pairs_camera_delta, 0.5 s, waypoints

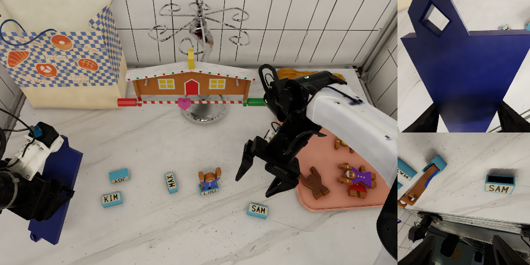R 121 111 629, -44 75 49, 87 49 3, 71. L -281 105 556, 22 14 97, 90 36 -25, 69. Camera 714, 1 -56 -83

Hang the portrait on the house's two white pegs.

R: position x=-20 y=-23 z=-27 rotation rx=+2.0 ry=-7.6 rz=+9.1 grip=+7 | L: position x=+66 y=-34 z=-24 rotation rx=+24.5 ry=+12.8 rz=+9.7 grip=-40
